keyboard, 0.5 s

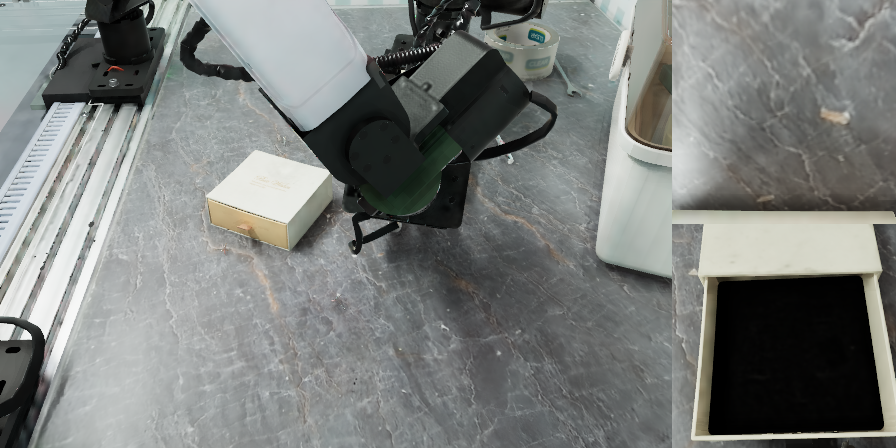R 71 358 481, 16 63 76, 98 2 -22, 35. L 109 365 624, -1 100 1, 98 1 -22, 79. Camera 388, 0 64 77, 100 1 0

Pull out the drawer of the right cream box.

R> a29 r16 s63 k4 j1 x8 L> x2
